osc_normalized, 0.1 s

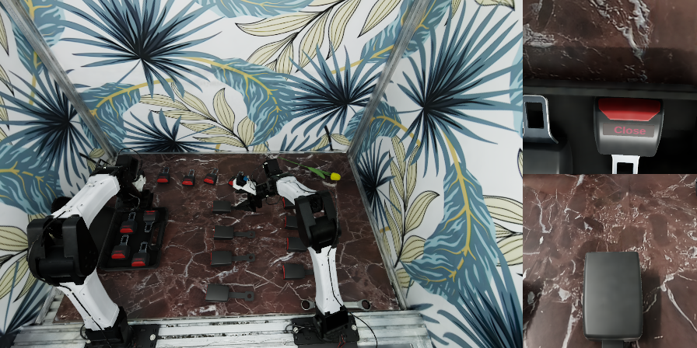R 439 -32 71, -1 87 -50, 100 0 -1, 73. L 395 322 93, 14 6 -99, 5 -100 -5, 65. Camera -74 -72 894, 61 -6 -79, -4 -100 4

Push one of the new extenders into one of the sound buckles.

[0.000, 0.000, 0.000, 0.000, 0.000, 0.000, -0.58, 0.000, 0.003, -0.001, -0.003, -0.004, 0.001, -0.38]
